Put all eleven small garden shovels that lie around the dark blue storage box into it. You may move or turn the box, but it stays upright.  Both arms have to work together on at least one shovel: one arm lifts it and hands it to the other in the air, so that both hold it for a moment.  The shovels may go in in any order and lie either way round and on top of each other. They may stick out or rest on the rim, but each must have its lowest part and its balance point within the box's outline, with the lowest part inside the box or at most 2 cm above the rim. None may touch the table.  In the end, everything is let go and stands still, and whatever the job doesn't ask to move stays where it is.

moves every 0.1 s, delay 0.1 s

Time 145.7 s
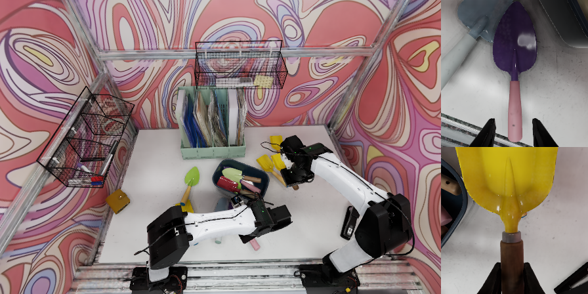C551 R569687357507598519595488527021 L523699313496597525587491549038

R461500516501477499490 L501497500
R467499516501481500490 L500497500
R462501515500479500490
R460501516500477500490
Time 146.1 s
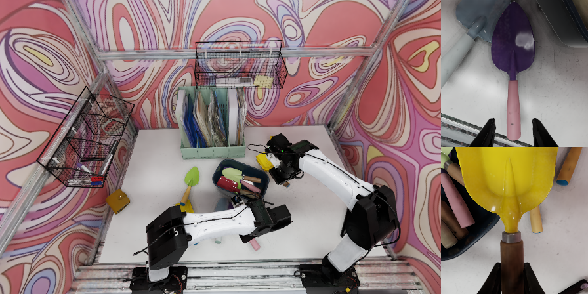C551 R559686360505598521588486545021 L523698313497597525587490549038

R466500514501481500490
R461503513500479500490
R462505512500479500490
R464504514500480500490
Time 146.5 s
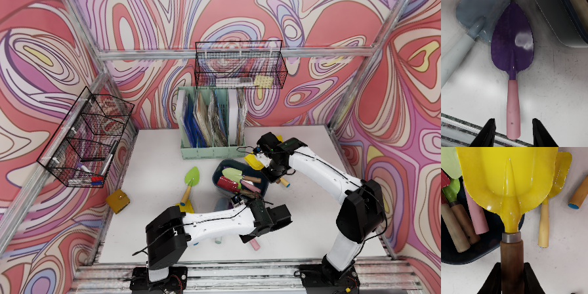C551 R550687363503598522579484560021 L523698313497597525587490549038

R467508511500481501490
R471508510500483501490
R473508510501485501490
R473508511501486502490
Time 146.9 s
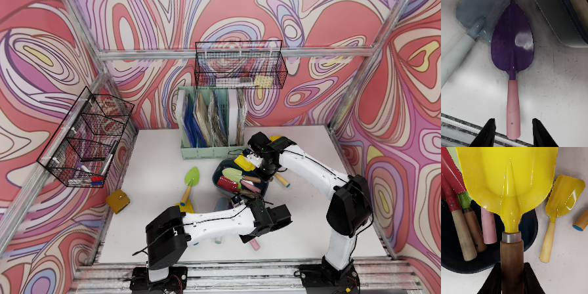C551 R543688365502598522568483572021 L523698313497597525587490549038

R475507510501488502490
R477506510501490503490
R478505509501490503490
R479506508501490503490
